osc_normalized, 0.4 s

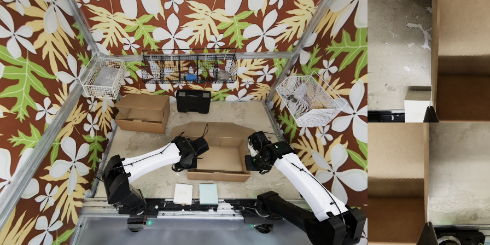R 168 -258 135, 12 0 -99, -4 -100 -1, 0. L 172 65 136, 12 0 -99, -2 -100 0, 1. Camera -103 47 878, 59 4 -80, 2 -100 -4

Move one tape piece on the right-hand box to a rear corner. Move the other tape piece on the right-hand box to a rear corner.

[0.038, -0.118, 0.024, 0.146, -0.019, -0.009, 0.99, 0.044, 0.116, 0.011, -0.149, 0.007, -0.018, 1.00]
